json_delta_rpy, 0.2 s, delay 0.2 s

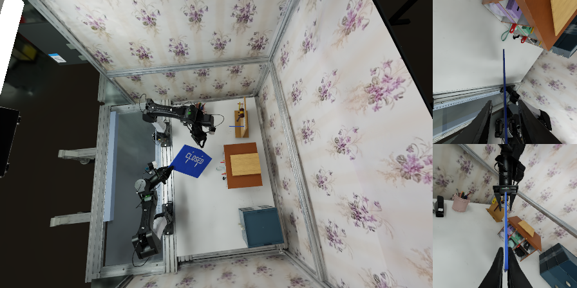R 99 4 262, 83 56 -1, 47 -69 55, 5. L 280 124 259, 3 -63 -78, 46 -68 57, 39. Camera 352 -168 1279, 3 27 -96, 99 -11 0

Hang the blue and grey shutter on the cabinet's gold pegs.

{"right": {"position": {"x": -0.3, "y": 0.2, "z": 0.0}, "grip": 0.00}, "left": {"position": {"x": 0.0, "y": -0.3, "z": 0.1}}}
